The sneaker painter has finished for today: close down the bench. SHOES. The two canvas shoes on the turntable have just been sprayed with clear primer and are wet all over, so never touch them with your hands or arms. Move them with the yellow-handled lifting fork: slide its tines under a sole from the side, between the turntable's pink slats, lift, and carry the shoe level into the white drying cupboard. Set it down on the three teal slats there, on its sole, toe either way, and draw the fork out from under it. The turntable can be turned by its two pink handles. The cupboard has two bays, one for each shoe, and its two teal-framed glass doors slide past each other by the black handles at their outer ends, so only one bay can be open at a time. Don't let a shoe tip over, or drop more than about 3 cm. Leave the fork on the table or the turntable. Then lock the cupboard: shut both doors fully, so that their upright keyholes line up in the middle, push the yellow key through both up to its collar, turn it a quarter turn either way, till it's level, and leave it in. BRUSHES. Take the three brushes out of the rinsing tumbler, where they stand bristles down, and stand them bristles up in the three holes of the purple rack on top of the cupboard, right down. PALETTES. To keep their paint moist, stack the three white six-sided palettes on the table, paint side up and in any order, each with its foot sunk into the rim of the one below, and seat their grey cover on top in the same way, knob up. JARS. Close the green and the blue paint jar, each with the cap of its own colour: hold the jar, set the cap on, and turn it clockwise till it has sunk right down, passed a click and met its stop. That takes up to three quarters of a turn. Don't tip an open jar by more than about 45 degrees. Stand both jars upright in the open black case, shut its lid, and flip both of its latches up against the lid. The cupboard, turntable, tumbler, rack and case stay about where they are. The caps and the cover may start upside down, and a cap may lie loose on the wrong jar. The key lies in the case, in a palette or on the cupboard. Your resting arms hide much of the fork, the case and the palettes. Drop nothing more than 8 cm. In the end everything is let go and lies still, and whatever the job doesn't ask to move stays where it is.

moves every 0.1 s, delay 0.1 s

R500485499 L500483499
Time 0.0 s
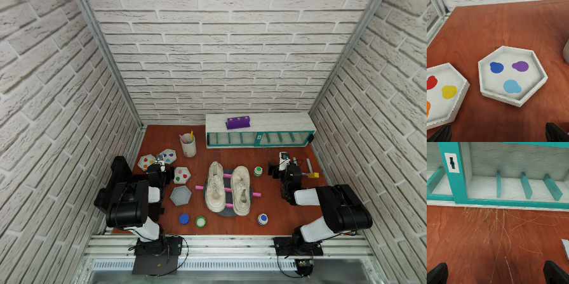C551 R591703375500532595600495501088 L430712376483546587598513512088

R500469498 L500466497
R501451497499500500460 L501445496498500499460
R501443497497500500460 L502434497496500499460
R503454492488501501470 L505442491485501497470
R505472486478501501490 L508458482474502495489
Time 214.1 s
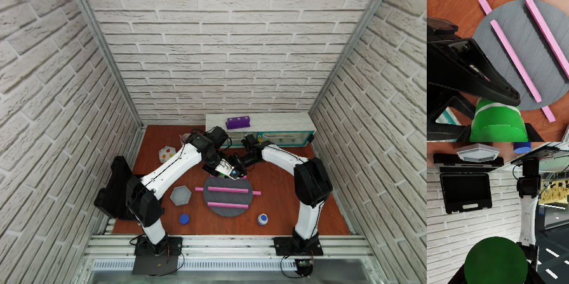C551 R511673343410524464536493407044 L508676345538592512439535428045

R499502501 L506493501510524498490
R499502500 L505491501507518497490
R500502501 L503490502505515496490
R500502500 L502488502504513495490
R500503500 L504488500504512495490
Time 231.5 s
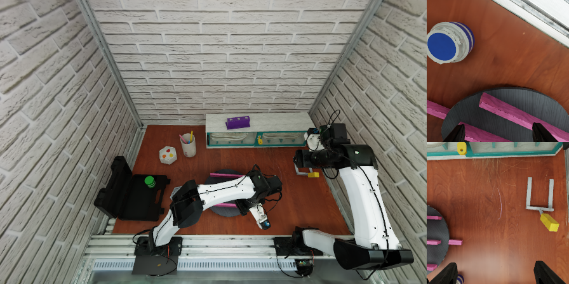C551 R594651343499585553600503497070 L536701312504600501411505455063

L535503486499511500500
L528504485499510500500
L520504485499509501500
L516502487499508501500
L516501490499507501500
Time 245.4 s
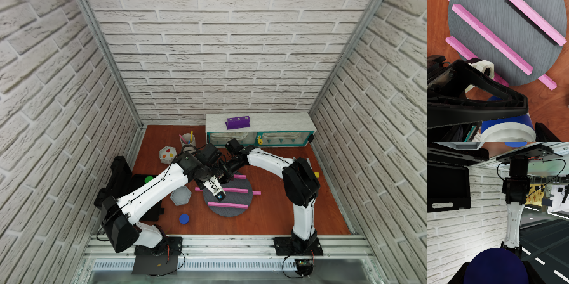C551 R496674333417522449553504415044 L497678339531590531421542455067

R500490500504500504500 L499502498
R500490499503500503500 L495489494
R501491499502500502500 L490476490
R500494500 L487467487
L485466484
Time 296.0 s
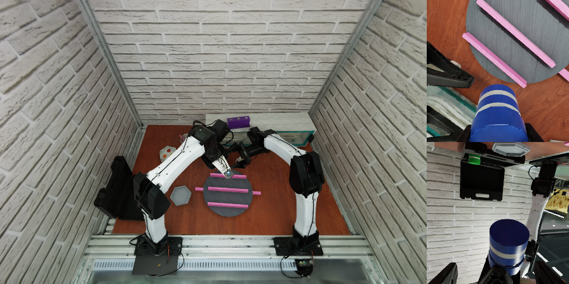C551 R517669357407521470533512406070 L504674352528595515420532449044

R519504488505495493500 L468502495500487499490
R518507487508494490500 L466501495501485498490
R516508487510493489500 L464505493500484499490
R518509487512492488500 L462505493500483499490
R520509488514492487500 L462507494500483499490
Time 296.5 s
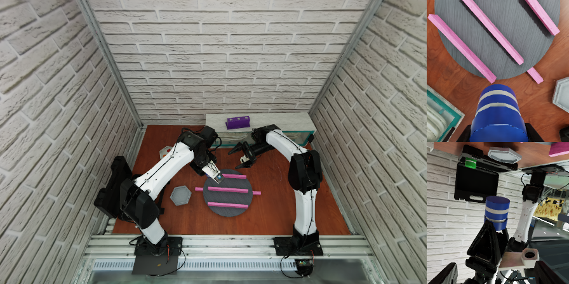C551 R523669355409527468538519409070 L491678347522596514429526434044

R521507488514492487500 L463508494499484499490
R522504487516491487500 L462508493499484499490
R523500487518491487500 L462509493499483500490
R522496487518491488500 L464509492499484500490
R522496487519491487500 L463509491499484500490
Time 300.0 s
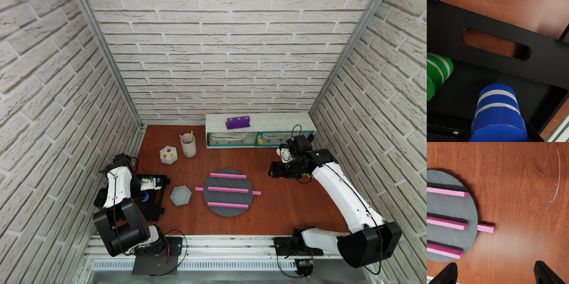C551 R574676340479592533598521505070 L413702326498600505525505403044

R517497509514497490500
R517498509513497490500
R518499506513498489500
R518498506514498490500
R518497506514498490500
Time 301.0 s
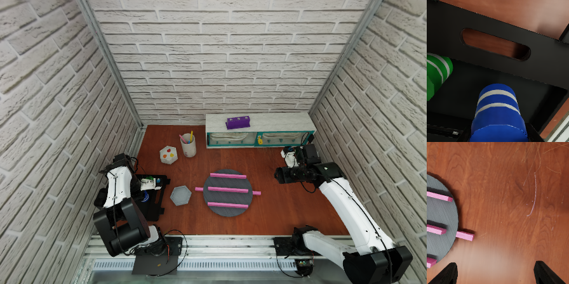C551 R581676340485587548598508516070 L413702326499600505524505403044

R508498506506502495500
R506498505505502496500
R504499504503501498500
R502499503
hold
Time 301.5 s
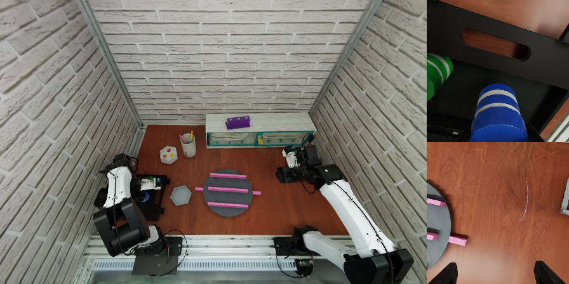C551 R583676342489585552599503515070 L413702326499600504524505403044

hold
hold
hold
R486504496502495497463 L501510499
R473506493506489494463 L501519499
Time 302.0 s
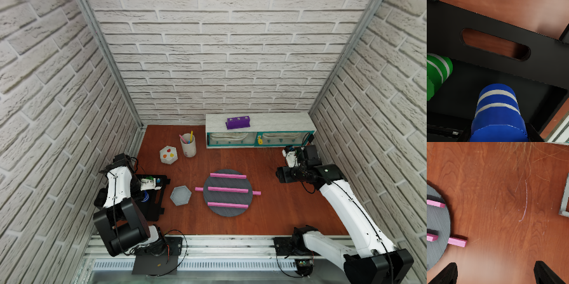C551 R583676342490584553599502515062 L413702326499600504524505403044

R461508490509484491480 L501524500
R460505492511484490500 L499524504
R475500499510492493500 L497515507503500502490
R477501501510493493500 L497511508504500502490
R474501500511492492500 L497508508504500502490
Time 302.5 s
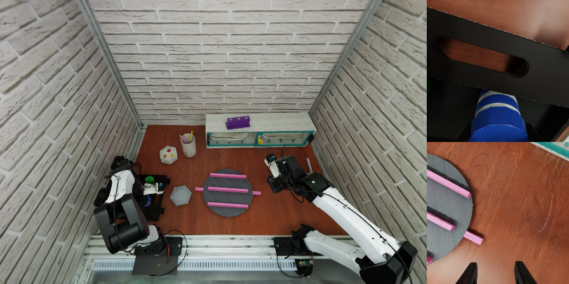C551 R568679338485581557592490539034 L415711324500600502525502403044

R476502498509493494500 L497506506503500502490
R473502498510492494500 L498503505
R471504499511491493500 L498501504
R475504499509492494500 L498501504
R472504499510491493500 L498501504
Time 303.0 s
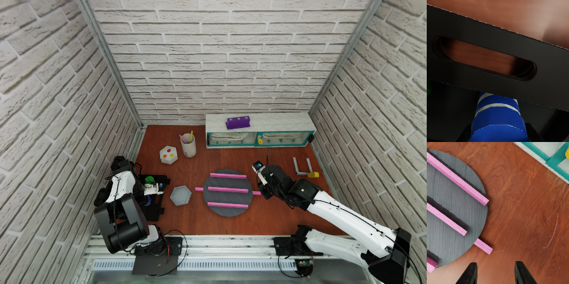C551 R556681335482576562582476552034 L414712324499600503525503403044

R470503499511490492500 L498501504
R473502499509491493500 L499501503
R471504498510490492500 L499501503
R468503498512488492500 L499501503
R473503498510490493500 L499501503
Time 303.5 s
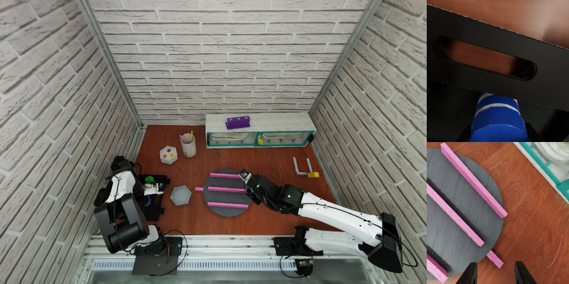C551 R545684334479571567571464561034 L414712324499600503525503403044

R470504497510489493500 L499501502501500501520
R467504498511488492500 L498501502501500501520
R472503497510490494500 L498500501500500500514
R469505496510488493500 L501487498
R466504496511487492500 L502474497
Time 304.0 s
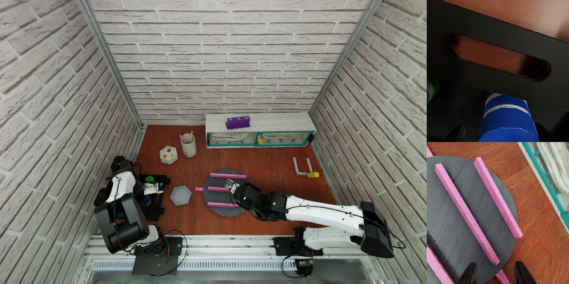C551 R533687331474567569554451568034 L413713326498600506525507403063

R470503497510489494500 L502473497
R467504496510487493500 L502472496
R463501496512486494500 L505473492
R468501496510489494500 L505477493
R465503495510487494500 L504482494
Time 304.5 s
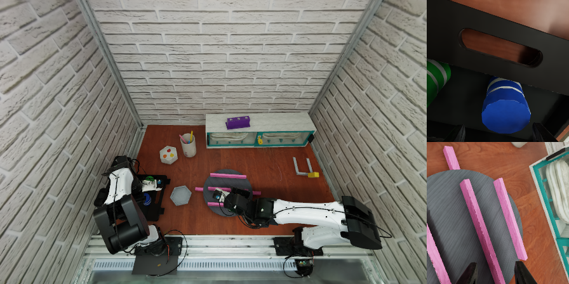C551 R521690329468563571535439571034 L413706327498600506525506403063

R461501496511486494500 L504488493
R465497497510488496500 L503491493
R460499495510487496500 L503491495
R457498495511485496500 L502491496
R462496496510488497500 L502492497
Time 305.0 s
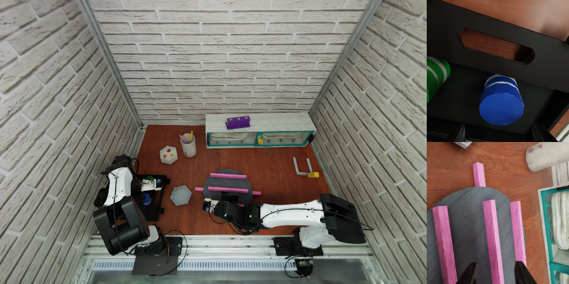C551 R510695327463560570516429569034 L413704326498600504525505403063

R460500494510486496500 L501494498
R457501494511485495500 L501498499
R462500495510487496500
R460503494510486495500
R457504494511484495500
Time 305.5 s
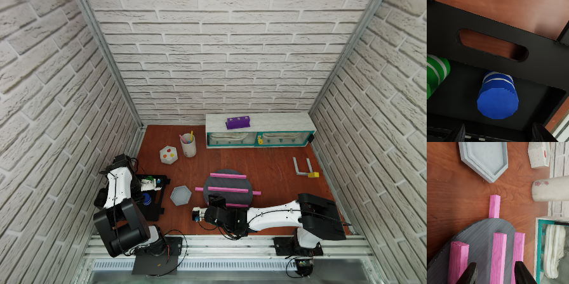C551 R497699325456557569496422562034 L414702325499600504525504403063

R461502494509487497500
R461506493508486496500
R462506492508486496500
R461507492507485497500
R470504492505488498500
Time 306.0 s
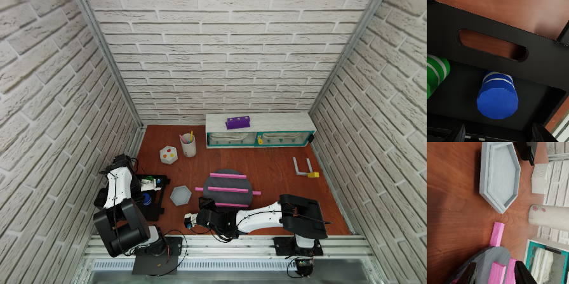C551 R485703324450554568480417552034 L414702325499600504525504403063

R474503493504490499500
R474501493504491500500
R474503493504491500500
R477505493503492499500
R479504493502492499500
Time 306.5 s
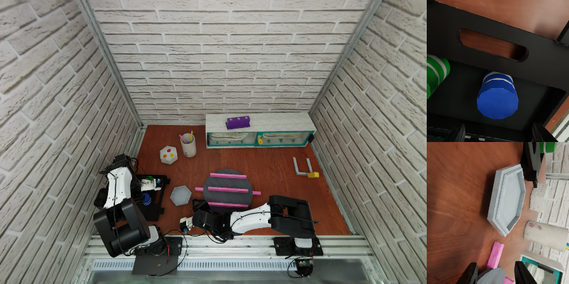C551 R479706324446553565471415544034 L414702325499600504525504403063

R480502493502493500500
R480502493502493500500
R481503493502494500500
R483503493501495500500
R486502494500496501500
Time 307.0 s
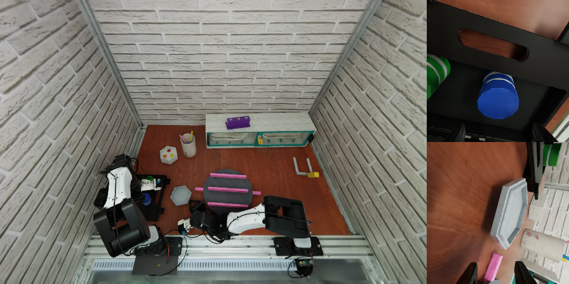C551 R475707323444552564465415539034 L414702325499600504525504403063

R488501494500496501500
R489500495499497502500
R489501495499498502500
R490501495
R490501495
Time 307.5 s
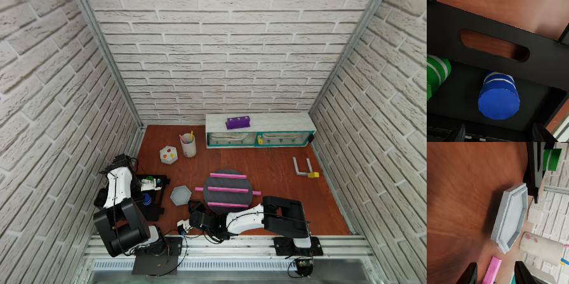C551 R474707323443552563464415538034 L414703325499600504525505403063

R492500495
R495500496
R498500498
R499500500
hold
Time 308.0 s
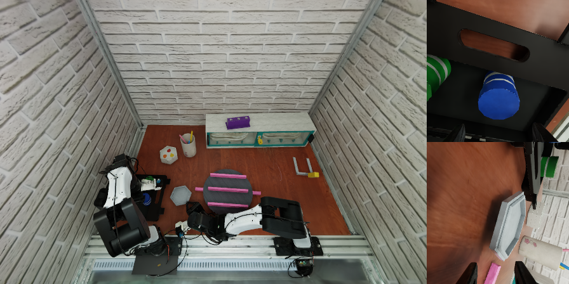C551 R472707322441552562465415538034 L414703325499600504525505403063

hold
hold
hold
R499501506498500500500
R498502511497500500500
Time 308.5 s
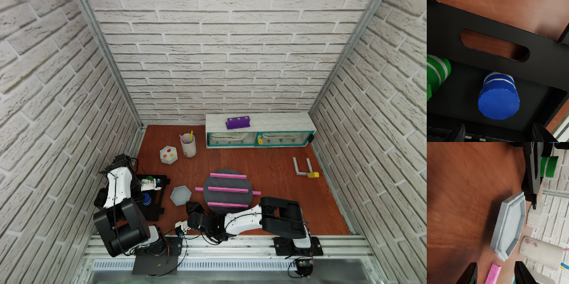C551 R471708322441552562465415539034 L414703325499600504525505403063

R499502511497500499500
R502504509
R504505505
R504506503499500497500
R501509507499501497500
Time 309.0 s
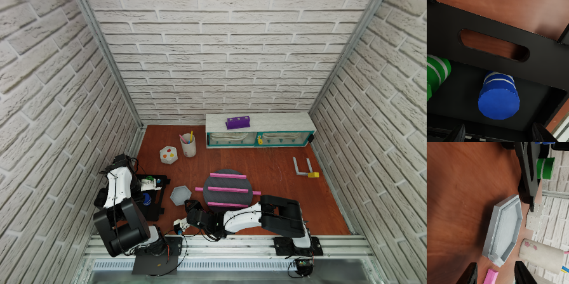C551 R470707323439552560467415540034 L414703325499600504525505403063

R498511511499501497500
R495513514
R494513515
R493512514
R492510513
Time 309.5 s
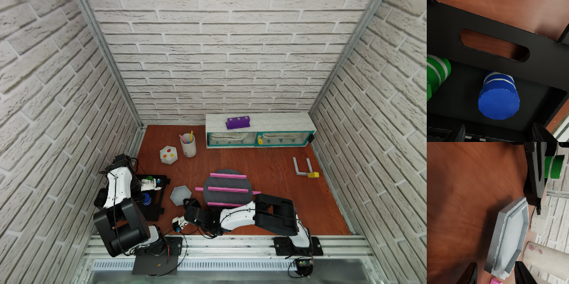C551 R467711327441554560466416542034 L414703325499600504525505403063

R496506509
R499502506
R501500504
R501499503
R501499503
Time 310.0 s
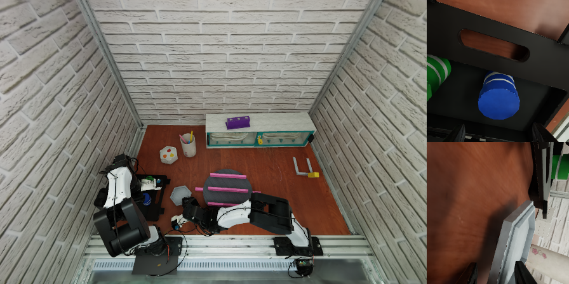C551 R465713329441555560465416542034 L414703325499600504525505403063

R501499503
R500499502501500500467
R500499501501500500467
R500499500501500500483
R500499500501500501483
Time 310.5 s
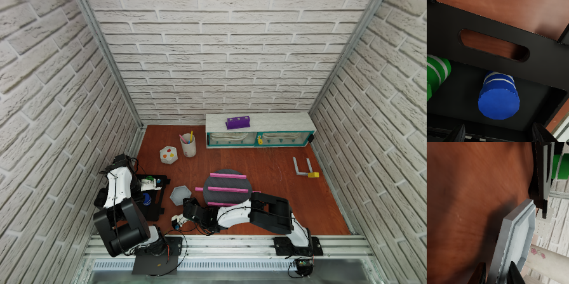C551 R466713329441554560464416541018 L414703325499600504525505403063

R500499500500500501483
R500494500
R501489500
R501482500501500501490
R501474500
R501464500505500505490
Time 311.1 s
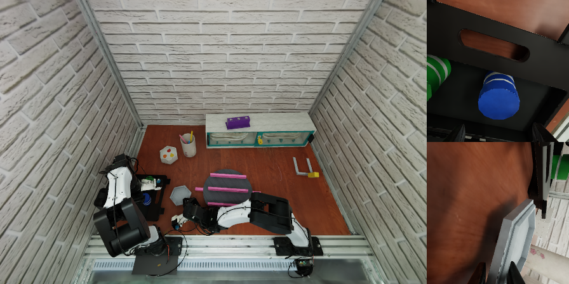C551 R466713329441554560464416541018 L414703325499600504525505403063

R500453501509501509490
R500446502513501513490
R501444503515502515490
R500455500512501512490
R499464499508501510490
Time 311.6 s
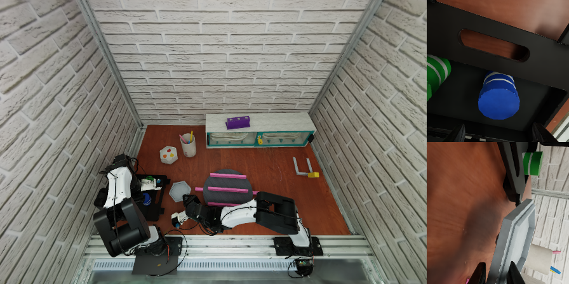C551 R466703331438544565470410532018 L414703325499600504525505403063

R499471498505501508490
R501476498503501506490
R501479497503501505490
R501480497502501504490
R500482498502501504490
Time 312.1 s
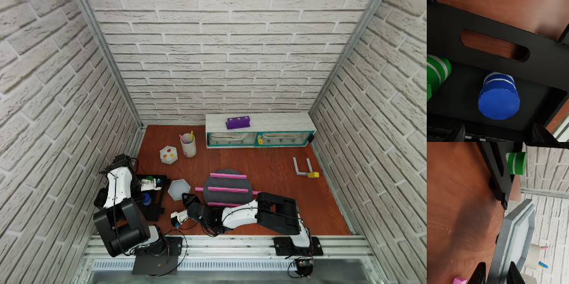C551 R466699331436538567474408528018 L414703325499600504525505403063

R500488499501501503490
R501496500
R502502500
R501504500
R500503499
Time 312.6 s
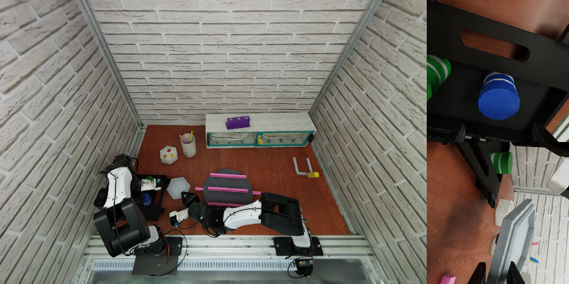C551 R466694330435535568478406527018 L414703325499600504525505403063

R500502499
R500502500
hold
R500502500
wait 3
R506501505494500504490
R513499509489500508490
R519497514483500512490
R520491519480501516490
R519489519479501518490
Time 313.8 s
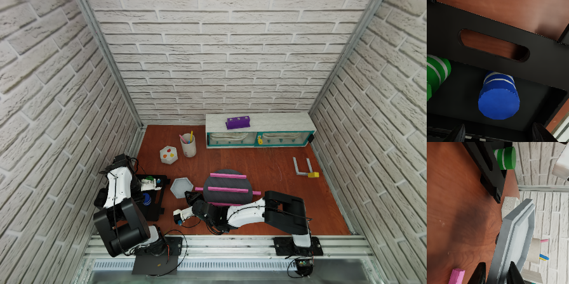C551 R470696333434537565483408536018 L414703325499600504525505403063

R518492515478500518490
R517496511477499518490
R517496511477498518490
R517495512477498519490
R517493512477498519490
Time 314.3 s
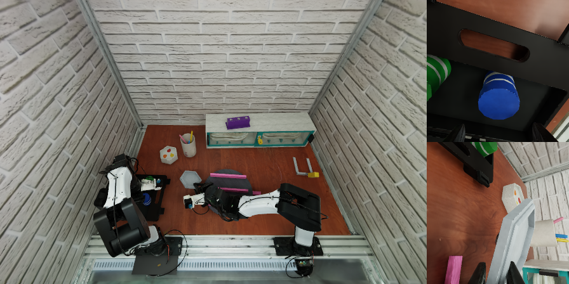C551 R480694341429539558503419558018 L414703325499600504525505403063

R515492511478498519490 L514498506500496495481
R513490510479498520490 L528496513501492490481
R507491505484497516490 L529496513501492490490
R507490504485497516490 L534495513500489487500
R508489505485497516490 L537494513500486485500
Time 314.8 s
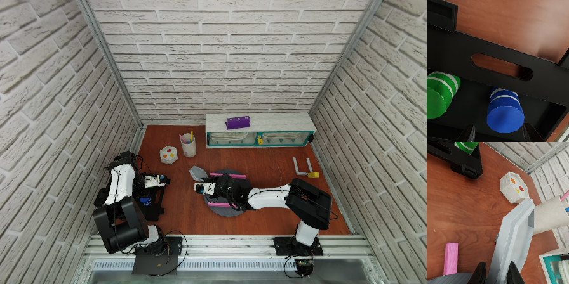C551 R488694347424539552519437576018 L420702329505600506528504404045

R508489505487498515490 L536494513499487485500
R510488509486499515490 L540494515500486484500
R510488509486498516490 L542493515499485483500
R509489507487498515490 L539494514499486484500
R510489508487498515490 L540493517500485483500
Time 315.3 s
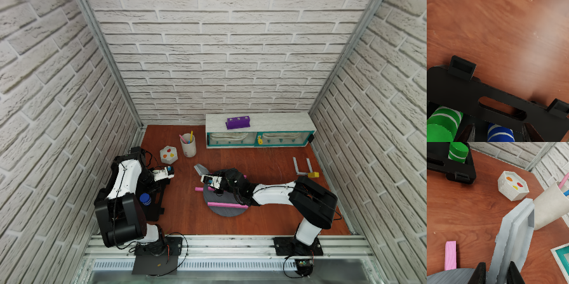C551 R494694351419536546529455585018 L435700335521597508540499408045

R510489507486497516490 L541492519500484482500
R509488506487497515490 L538492520501486484500
R511488507487498515490 L539491523501485483500
R511488506486497516490 L540491525502484482500
R510488505487497515490 L537491523502486484500
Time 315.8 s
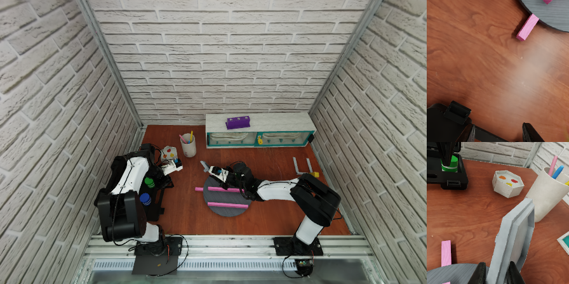C551 R499694355415532543536475590018 L450698340538592511552489415045

R511489507487498515490 L539491525502486483500
R511489507486497515490 L540491525502485482500
R510491505488497514490 L537493524502486483500
R512493507487497514490 L539493523501486482500
R512496506486497514490 L541494523501485482500
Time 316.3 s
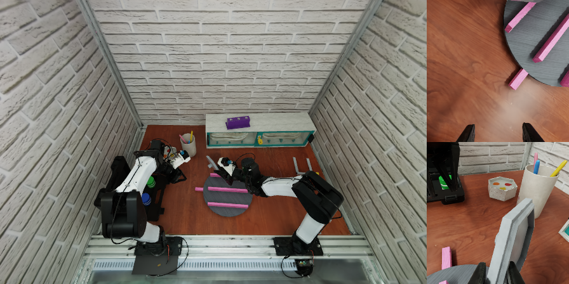C551 R505691360412525540540496591018 L466695348552584519561480423045

R511499505486497513490 L538495522501487483500
R512503506485497513490 L538494523501486483500
R512506505484497513490 L539491526502485482500
R511506505485497512490 L536492525502487483500
R512505506485497512490 L538491526503487482500
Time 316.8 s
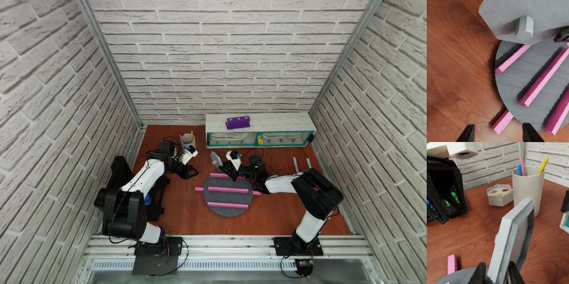C551 R510690364409517538541518589018 L481693354562574526567468433045

R513503506485497513490 L539490529503486481500
R512504506486497512490 L536490527503487483500
R512505505486497511490 L534489526504487484500
R510505503487497510490 L528487525504488485500
R509504503489497509490 L524489523505489487500
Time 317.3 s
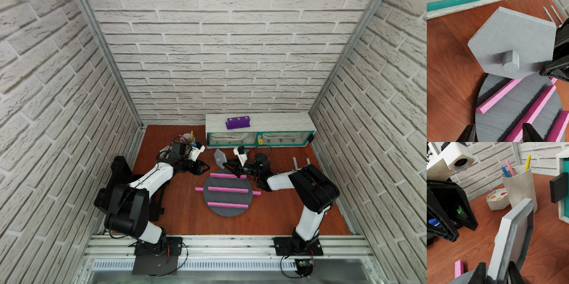C551 R515691367408510537538538584018 L495692361571562534568455442045

R508504502490497508490 L520491522505490489500
R507505501492497507490 L514492519505491492500
R507506502492497506490 L511493517505492493500
R508507503493498506490 L509493516505492494500
R508507503493498506490 L508495514505493495500
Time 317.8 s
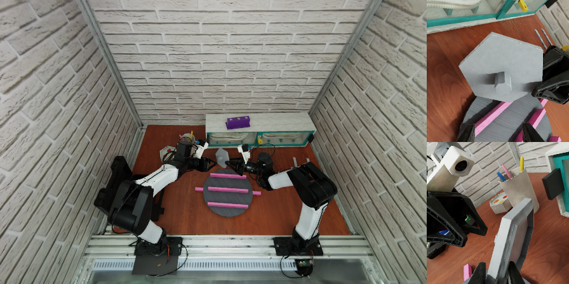C551 R517690369407505536534551579018 L503689366574554540567447447045

R508506503493498506490 L508496513504494496500
R508505503493498506490 L508496513504494496500
R508505503493498505490 L508496512504494496500
R505506502495498504490 L505495511505495497500
R503506501497498502490 L502495510505496497500
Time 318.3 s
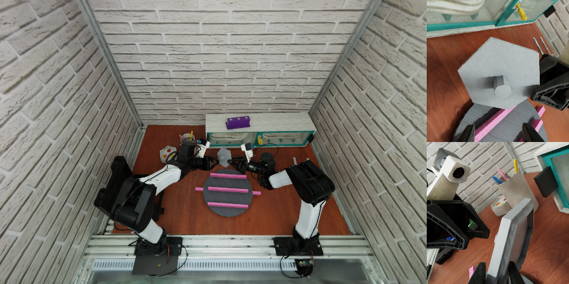C551 R520691370407502536530560574018 L507689368575551543567444451045

R501506500 L500495509505496498500
R501506500 L499497508505497499500
R501506500 L499498507505497499500
R502506500 L499498506505497499500
R502505501 L499498506504498500500
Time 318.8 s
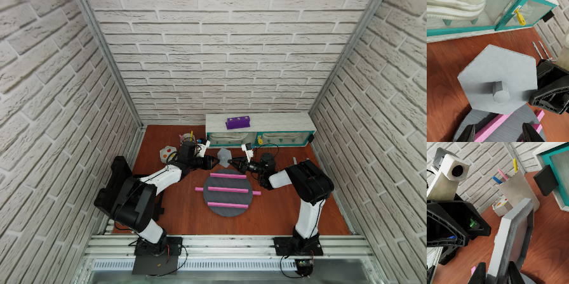C551 R520691370407501536529562573018 L507688369575549545567444451045

R501502501 L500497505503498500500
L501497503
L501497502
hold
hold
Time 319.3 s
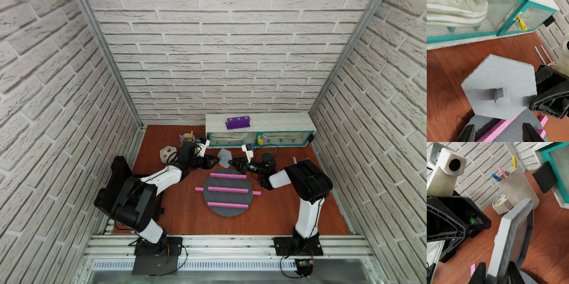C551 R521692370406502535528562573018 L507688370573548548568446450045

hold
hold
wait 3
L505502501494497497500
L511504503489493495500
L514505506486490493500
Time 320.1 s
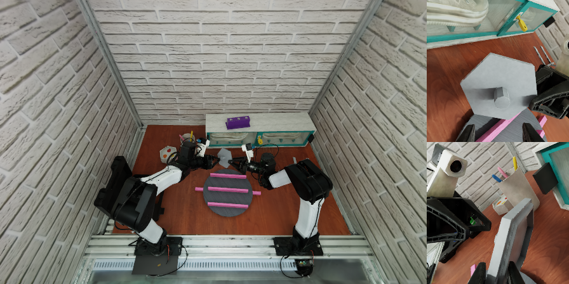C551 R521692370406501535528562574018 L507688370573548548568444453045

L515503509485488492500
L513499513490489493500
L512496515495492495500
L510496514498494496500
L507495512500496497500
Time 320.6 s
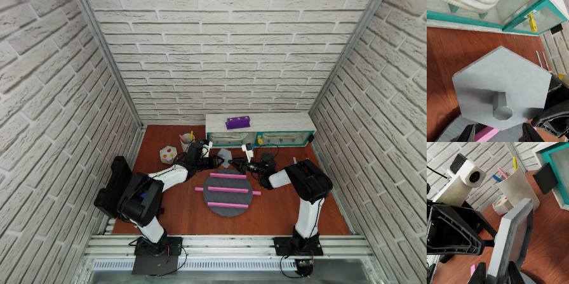C551 R521692370406501535528562574018 L513692371572552547568433470045

L506495511501497498500
L507495511
L508496511
L509497511
L506496510
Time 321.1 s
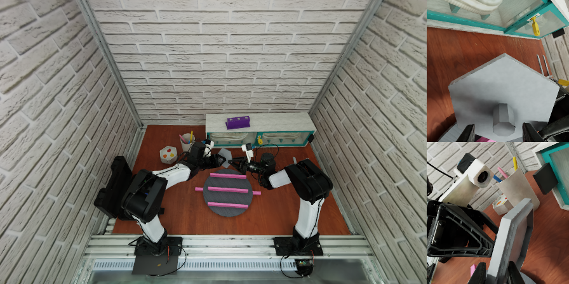C551 R521692370406501535528561574018 L515694373571552547568432473045

L504494509
L503492507503499499500
L503492507503500499500
L502492507
L502494505
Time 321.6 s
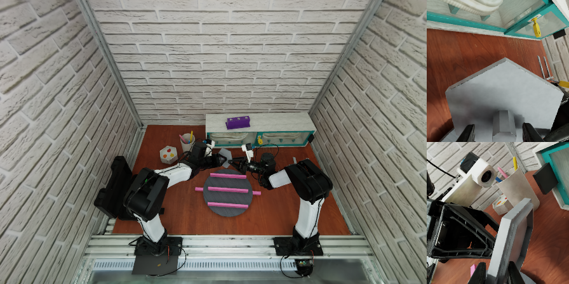C551 R521692370406501535528561574018 L517693374571552548568432473045

L500497503
L499500501500500500460
L500501500500500500460
L500500500500500500477
L500500500500500500483
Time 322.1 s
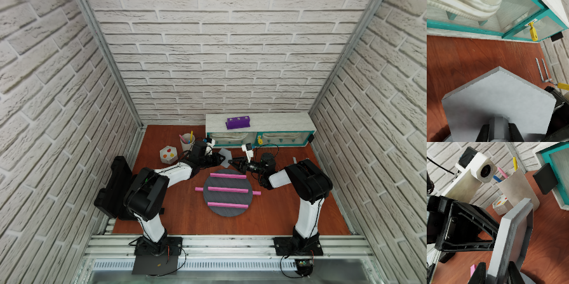C551 R521692370406501535528561574018 L517692375571551549568432472018

L500500500500500500483
L500500500500500500483
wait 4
R500501500500500500519
R500501500500500500519
R500501500500500500517
hold
hold
